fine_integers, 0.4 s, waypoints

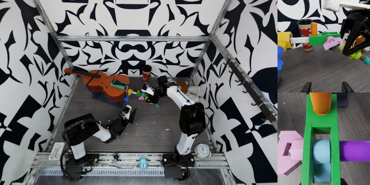R 383 -116 147, 17 60 -78, 95 -32 -4, 34. L 295 -9 154, 87 -49 2, -49 -87 -1, 35. Camera -137 -39 897, 61 -1 -79, 0 -100 1
38268,-11643,14727,-21447,-15206,-7184,3367,29487,-903,15363,19146,-5174,19520,3468

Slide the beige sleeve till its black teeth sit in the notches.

38253,-11704,14640,-21447,-15218,-7211,5712,29494,-901,15370,19118,-5153,19536,3508
